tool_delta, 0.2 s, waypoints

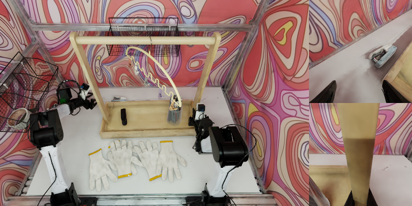R 227 767 586, -5 9 100, 100 0 5, 16. L -380 803 716, 60 39 69, 75 1 -66, 73. Camera 884, 0 77 64, 100 0 0

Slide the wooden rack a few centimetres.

R498532498495499500484 L494514526484494507501
